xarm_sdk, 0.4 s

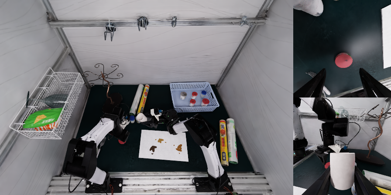R 343 88 140, -6 99 10, 100 5 6, 46. L 265 234 55, 4 -7 -100, -48 -87 4, 80. Camera -83 62 905, 62 0 -78, -1 -100 -1
right.set_servo_cartesian([343.4, 88.3, 140.4, 31.1, -83.4, -117.9])
right.set_gripper_position(415)
left.set_servo_cartesian([265.0, 233.9, 54.8, 177.4, -3.8, -28.8])
left.set_gripper_position(724)

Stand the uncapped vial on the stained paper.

right.set_servo_cartesian([343.4, 88.2, 140.5, 31.7, -83.3, -118.5])
right.set_gripper_position(291)
left.set_servo_cartesian([271.0, 216.5, 185.8, 160.1, -23.2, -24.2])
left.set_gripper_position(812)
